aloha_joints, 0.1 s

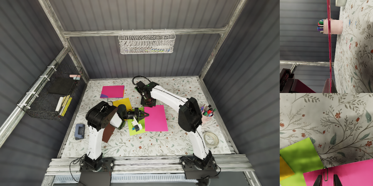R joints 40 126 112 -69 10 51, 363 -25 104, 19 -4 -98, -18 -98 1, 17. L joints -27 124 39 82 62 89, 289 -11 96, 1 -100 -3, -7 3 -100, 0. Camera -79 23 821, 62 2 -79, -1 -100 -3
[-0.471, 2.172, 0.680, 1.436, 1.083, 1.552, 0.00, 0.703, 2.204, 1.959, -1.206, 0.173, 0.891, 0.19]

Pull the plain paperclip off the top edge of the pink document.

[-0.471, 2.167, 0.684, 1.469, 1.089, 1.555, 0.00, 0.702, 2.204, 1.945, -1.198, 0.175, 0.883, 0.18]
